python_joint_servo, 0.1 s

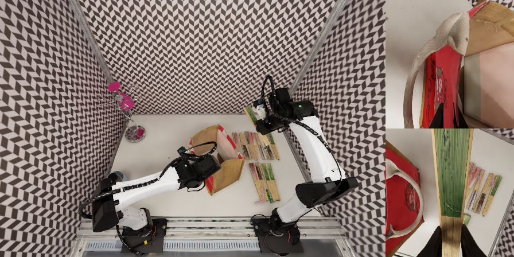R joints 11 94 114 -83 0 -13, 351 -236 303, 43 8 -90, 38 -92 10, 23. L joints -65 80 66 -47 -36 -94, 234 50 193, 69 -10 -71, 42 -75 52, 12. Camera -114 70 872, 64 1 -77, 0 -100 -1
right.servo_j([0.186, 1.636, 1.983, -1.451, -0.002, -0.232])
right.gripper.move(0.023)
left.servo_j([-1.133, 1.391, 1.152, -0.813, -0.636, -1.635])
left.gripper.move(0.012)

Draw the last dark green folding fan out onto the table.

right.servo_j([0.035, 1.446, 1.594, -1.323, -0.024, -0.284])
right.gripper.move(0.000)
left.gripper.move(0.000)
